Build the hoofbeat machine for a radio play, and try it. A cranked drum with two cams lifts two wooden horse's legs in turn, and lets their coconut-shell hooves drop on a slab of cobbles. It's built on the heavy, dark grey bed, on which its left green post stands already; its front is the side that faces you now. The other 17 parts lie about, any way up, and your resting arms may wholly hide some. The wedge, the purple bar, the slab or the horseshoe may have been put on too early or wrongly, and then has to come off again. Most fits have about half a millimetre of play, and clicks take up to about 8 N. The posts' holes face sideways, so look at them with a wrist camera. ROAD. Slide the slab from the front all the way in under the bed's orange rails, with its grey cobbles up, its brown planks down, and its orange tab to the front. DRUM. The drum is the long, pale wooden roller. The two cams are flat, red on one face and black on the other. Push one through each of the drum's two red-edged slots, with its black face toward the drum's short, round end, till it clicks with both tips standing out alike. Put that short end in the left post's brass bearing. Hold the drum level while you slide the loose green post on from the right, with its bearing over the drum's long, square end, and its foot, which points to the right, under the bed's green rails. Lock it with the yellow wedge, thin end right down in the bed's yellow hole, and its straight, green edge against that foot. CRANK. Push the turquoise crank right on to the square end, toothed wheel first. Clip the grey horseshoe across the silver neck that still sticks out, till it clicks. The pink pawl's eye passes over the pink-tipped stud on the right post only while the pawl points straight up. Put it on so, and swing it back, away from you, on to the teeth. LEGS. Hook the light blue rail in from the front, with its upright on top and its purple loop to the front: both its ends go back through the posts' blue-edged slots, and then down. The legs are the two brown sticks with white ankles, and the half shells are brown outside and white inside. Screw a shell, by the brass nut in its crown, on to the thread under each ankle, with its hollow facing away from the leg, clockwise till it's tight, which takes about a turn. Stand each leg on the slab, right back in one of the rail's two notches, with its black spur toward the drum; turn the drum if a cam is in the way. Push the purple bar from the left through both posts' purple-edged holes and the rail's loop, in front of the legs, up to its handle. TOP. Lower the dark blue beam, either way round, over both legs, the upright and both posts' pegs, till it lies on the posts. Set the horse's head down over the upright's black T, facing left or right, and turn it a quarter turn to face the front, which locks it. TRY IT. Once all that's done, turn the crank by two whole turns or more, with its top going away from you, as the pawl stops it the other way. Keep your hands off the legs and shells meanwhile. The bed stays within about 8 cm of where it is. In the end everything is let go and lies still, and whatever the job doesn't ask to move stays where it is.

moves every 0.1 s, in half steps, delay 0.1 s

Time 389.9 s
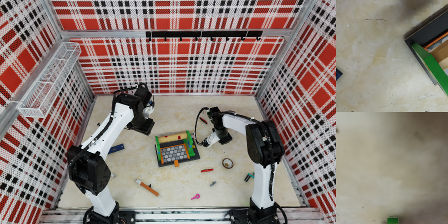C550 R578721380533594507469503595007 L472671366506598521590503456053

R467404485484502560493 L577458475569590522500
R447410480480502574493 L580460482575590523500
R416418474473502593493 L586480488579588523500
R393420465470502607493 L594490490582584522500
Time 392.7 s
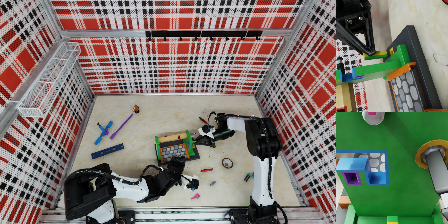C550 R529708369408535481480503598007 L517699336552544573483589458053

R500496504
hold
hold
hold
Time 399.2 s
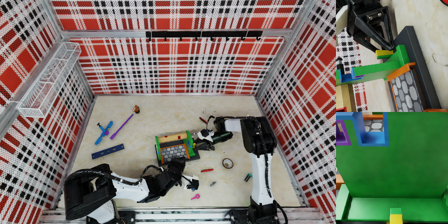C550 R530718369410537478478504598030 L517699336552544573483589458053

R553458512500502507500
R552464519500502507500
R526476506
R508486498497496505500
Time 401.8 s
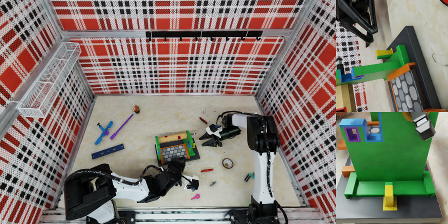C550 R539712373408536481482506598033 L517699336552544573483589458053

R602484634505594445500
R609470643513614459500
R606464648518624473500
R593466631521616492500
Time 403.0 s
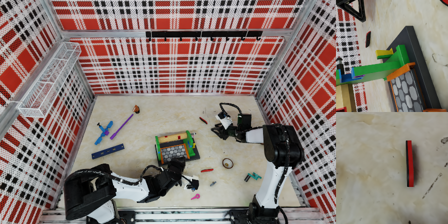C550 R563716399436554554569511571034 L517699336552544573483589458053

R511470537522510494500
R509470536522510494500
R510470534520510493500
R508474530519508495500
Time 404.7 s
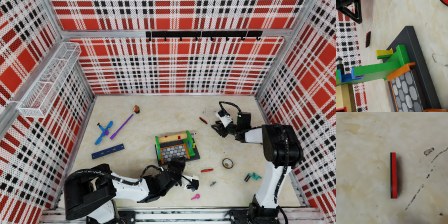C550 R565713404440551561573503569034 L517699336552544573483589458053

hold
hold
hold
hold
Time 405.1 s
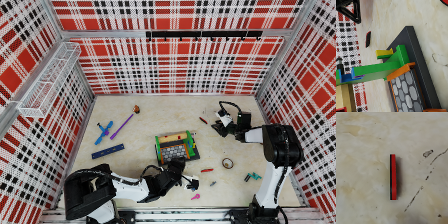C550 R565713404440551561572502569034 L517699336552544573483589458053

hold
R492514509
R484526523502500501500
R478538534
R476560537
R480566530493504500500
R484558528493506500500
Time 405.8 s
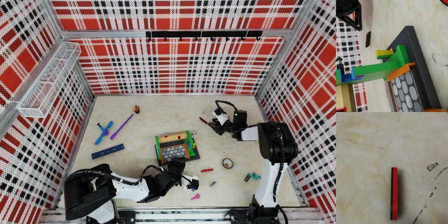C550 R560715409438550561570501571034 L517699336552544573483589458053

R486544524495506501500
R486540524
R495538516496504500492
R502538508496504500492
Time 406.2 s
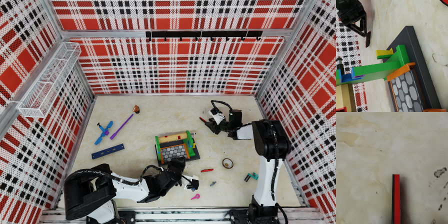C550 R556718412438550560570501571031 L517699336552544573483589458053

R507534504496506500495
R508534502495506501500
R508534502495506501500
R506536501495504501500
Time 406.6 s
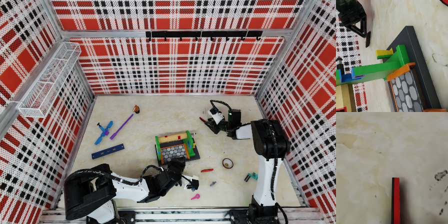C550 R556718413438549561570501571027 L517699336552544573483589458053

R507530500496504500500
R506516501
R505502503
R504502500
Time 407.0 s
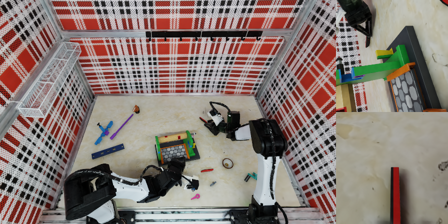C550 R556722413439551560571503570027 L517699336552544573483589458053

hold
hold
R499504497
R499504497
R499504497
R501504498
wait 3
R499500497498500499472
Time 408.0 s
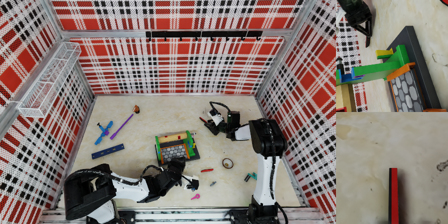C550 R557722413439550561571502570027 L517699336552544573483589458053

R499500497498500499472
R499500497498500499491
R501500498498500499493
R501500498498500499493
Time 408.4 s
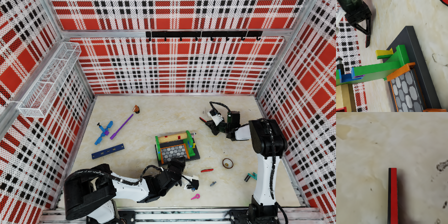C550 R557722413439551561572502570007 L517699336552544573483589458053

R501500498498500499493
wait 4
R500474493493502500493 L479492504473492496500
R497448489488502500493 L460484509448486490500
R482416483478506501493 L443456518418472478500
R466384483476510502493 L440438520398464468500
R434366478469516501493 L439442513388458462500
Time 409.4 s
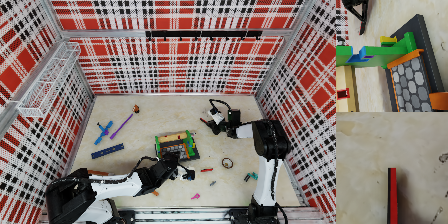C550 R556716409441558556574510567007 L510688342550555567501577436053

R413368467462520501493 L439456501382458461500
R401386444453526498493 L442472496383456459500
R402406426444532493493 L448472497385454456500
R409420405445538487493 L457478503389452451500
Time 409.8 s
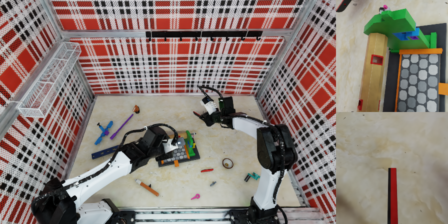C550 R539696403446569548578520559007 L500674351551570550537535414053

R416420393448542481493 L460480505393450449500
R432424379458544477493 L464484507397450447500
R445422373464546474493 L467482509398450445500
R462430362475548471493 L469484514400448441500
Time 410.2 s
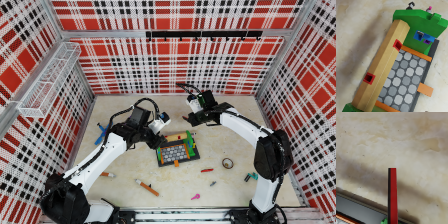C550 R524687387459583538586522545007 L492670358557575535562490422053

R474432358483550469493 L472484516403448441500
R489446364493546473493 L473488514412452441500
R500456377502542476493 L477488516419456444500
R511474409509534484493 L481492512438468455500
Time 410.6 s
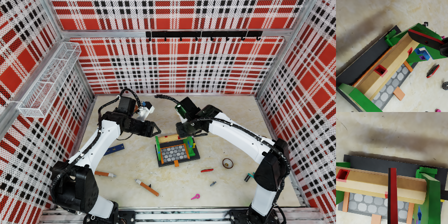C550 R515679360481592534595510528007 L482669367569569523571441462053

R512488435512528491493 L486492513455476467500
R513512459512522495493 L498492503471488478500
R509530473511516497493 L505490499481496484500
R502536497512512500493 L507490495488500488500
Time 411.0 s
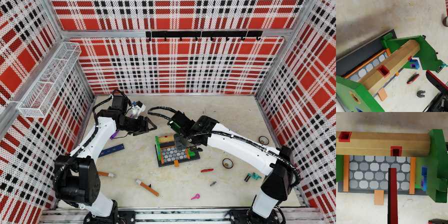C550 R516679350489592537598503521007 L479670369574564521568429479053

R494530515511508504493 L506492497489502491500
R488516532512506507493 L504494498491502492500
R489514538510504506493 L504494498492502493500
R489510531509502505493 L502496497492502493500
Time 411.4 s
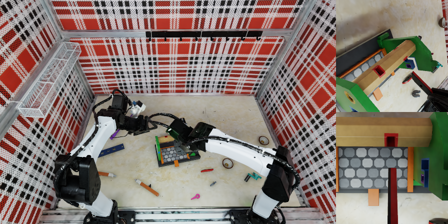C550 R516684350491592539598502519007 L480669369575563520566427481053

R495514525506502501493 L501498494495502497500
R495514516 L502500497
R495514513
R497514512
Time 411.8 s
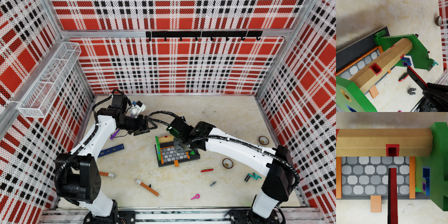C550 R516684351490591540598503518007 L480669369577562518564425482053

R496514511
R497512510
R498506508
R499500506
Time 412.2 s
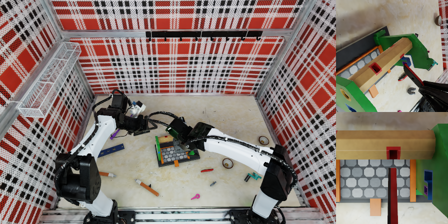C550 R516686352491591540598502518007 L480669369577562518564425482053

R501498503
hold
hold
hold
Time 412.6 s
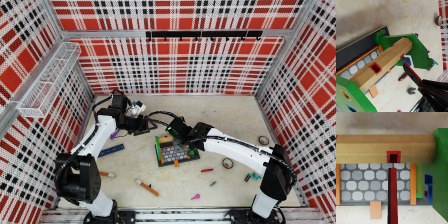C550 R516686353491591541598502518007 L480669369577562518564425482053

hold
R500500504496500500493
R501500510494500499493
R497502512493500500493
R494498510493498500493
R488490505495498504493
R487486502497498505493
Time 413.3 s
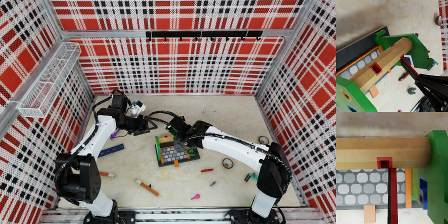C550 R517688355494592539599500517007 L480669369577562518564425482053

R487486502499498506493
R487486502499498506493
R487486502
R490488501
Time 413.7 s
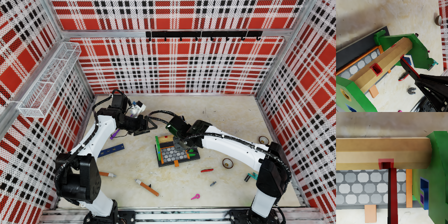C550 R516688355493592539598501517007 L480669369577562518564425482053

R494494499
hold
hold
hold
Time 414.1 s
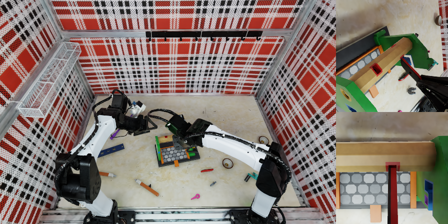C550 R515687355491592538598503518007 L480669369577562518564425482053

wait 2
R501500503
R499500506
R498502511
R497504512
R499504513
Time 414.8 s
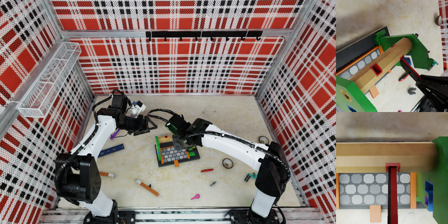C550 R515687356491592538598502518007 L480669369577562518564426482053

R496504514
R496502514
R495502516
R496500511
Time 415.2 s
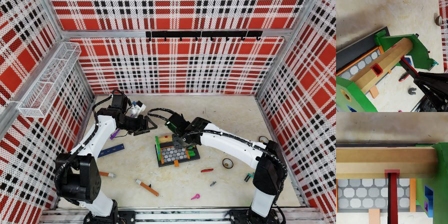C550 R515688357491592537598502518007 L480669369577562518564426482053

R497500510
R499498506
R497498505
R497498505
R497498505
R497498505
R497498505
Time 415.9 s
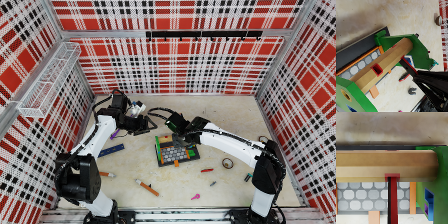C550 R515688358491592537598502518007 L480669369576562518564426482053

hold
hold
hold
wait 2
R498502511
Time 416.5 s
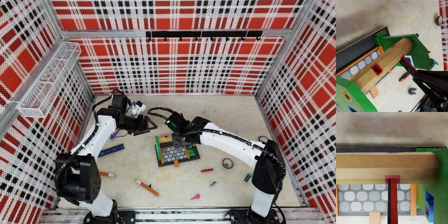C550 R515688358491592538598502518007 L480669369576562518564426482053

R498504520503502499493
R497510526
R497512526504502500493
R496516530
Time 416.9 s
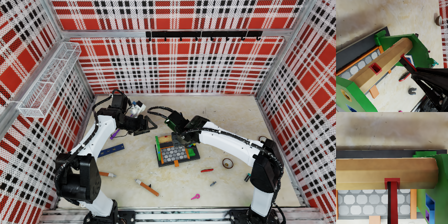C550 R514689360491592538598502518007 L480669369576562518564426482053

R494520534
R494520534502502501493
R496520530
R497514521
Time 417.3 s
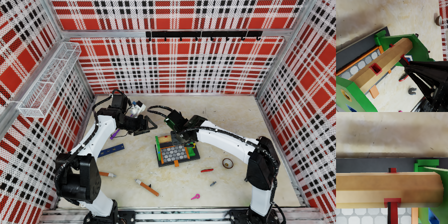C550 R513692364491592538598502517007 L480669369576562518564426482053

R499506513
R500502507
R501500505
R500500504
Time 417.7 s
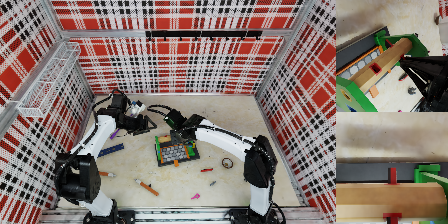C550 R513693366491592538598502517007 L480669369576562518564426482053

R500500504
R500500504
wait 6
R501500503502500501514
R501500503502500501514
R501500503500500500512
R504502493
R503504488496498495500
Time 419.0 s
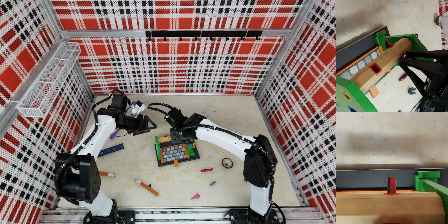C550 R513692368490591540599504516020 L480669369576562518564426482053

R503502488
R508482475496498495500
R512462463496498495500
R507446465
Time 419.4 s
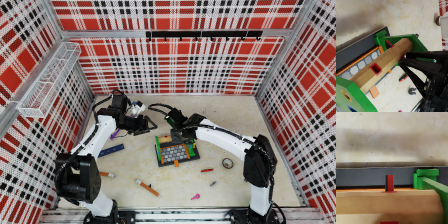C550 R514693367492592539599502516020 L480669369576562518564426482053

R501432466502498501500
R501440475
R505454480
R507468483
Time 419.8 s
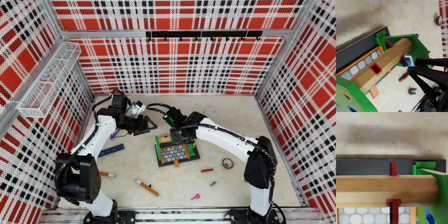C550 R514687364493592538598500518020 L480669369576562518564426482053

R505472487
R502472489
R502472489503500506500
R501474491503500506500
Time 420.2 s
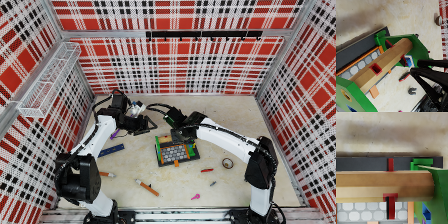C550 R514687363493592537598500518020 L480669369576562518564426482053

R501480494
R500496496
R499508497
R499512497
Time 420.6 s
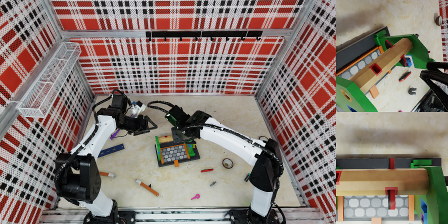C550 R514682363490591540598503517020 L480669369576562518564426482053

R499512497
R501510498
R501510498
R500510500
R500510500
R501510498
R500510500
R500510500
R500508500
R500506500
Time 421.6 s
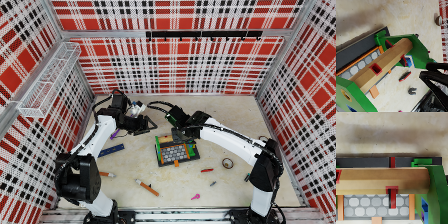C550 R514683362490591539598503518020 L480669369576562518564426482053

R500506500
R499504502
R499504502
hold
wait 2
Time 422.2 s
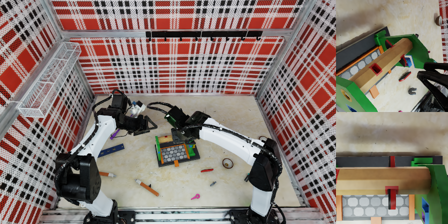C550 R514684362491592539598502518020 L480669369576562518564426482053

hold
R501508498517500503479
R501518494535500507479
R502520489554500511493
R490490501571500521500
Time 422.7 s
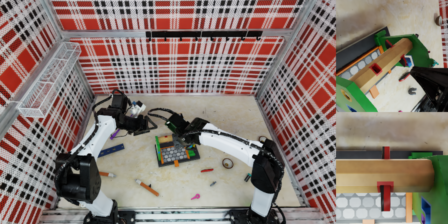C550 R517692359494591541598498519000 L480669369576562518564426482053

R477464519584502531500
R476458530588506535500
R476460530585506533500
R477458528582506534500
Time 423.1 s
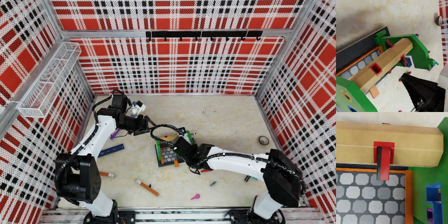C550 R518700355488575565597496522000 L480669369576562518564426482053

R474450536573508533500
R476444541562508532500
R476442553546508529500
R482458554532508521500
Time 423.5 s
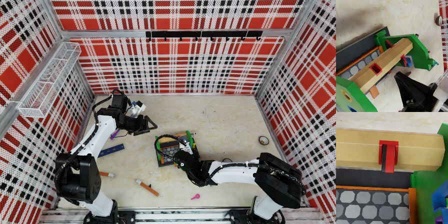C550 R516701358482553583597498522000 L480669369576562518564426482053

R489456547519508516500
R496450539512508512500
R493444531502506508500
R488444525494504506500
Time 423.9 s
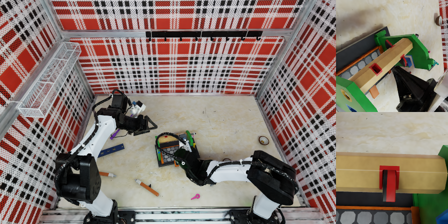C550 R515700363482548586598499521000 L480669369576562518564426482053

R489448519488502505500
R494454515482502503500
R500458512479502504500
R500458512478502506500
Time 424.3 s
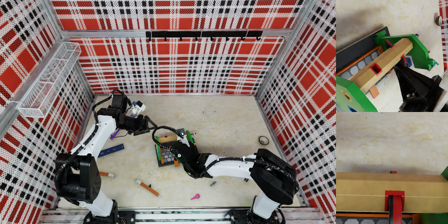C550 R513697366484556581598498521000 L480669369576562518564426482053

R498458511478502506500
R498460511476502505500
R497460510477502503500
R498466511477502503500
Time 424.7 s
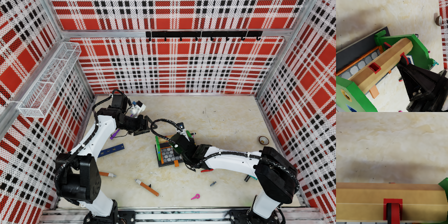C550 R513695367484565575598500521000 L480669369576562518564426482053

R499476509477502500500
R501488510473502498500
R501492510474502497500
R501490510473502498500
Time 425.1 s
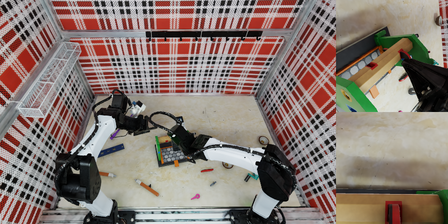C550 R513692368486574565598501520000 L480669369576562518564426482053

R500480500478502499500
R499472490484502500500
R501460475492502502500
R507454469499502502500
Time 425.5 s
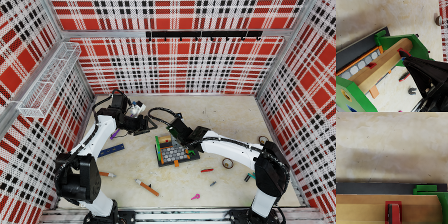C550 R513691367488581558598501520000 L480669369576562518564426482053

R504456477
R498450487505502507500
R499450497508504510500
R500454504508504510500
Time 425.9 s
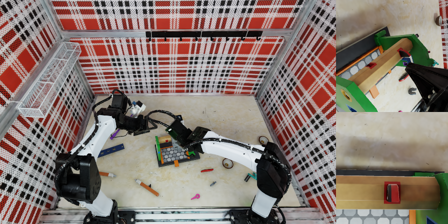C550 R514691364490583555598499520000 L480669369576562518564426482053

R497452505508504510500
R497452505508504510500
R497456505508502510500
R497468505508502507500
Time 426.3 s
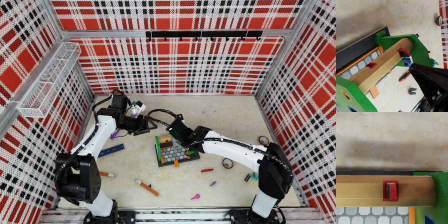C550 R514687364488581557598502519000 L480669369576562518564426482053

R500486504
R498500503
R498504503
R497504501
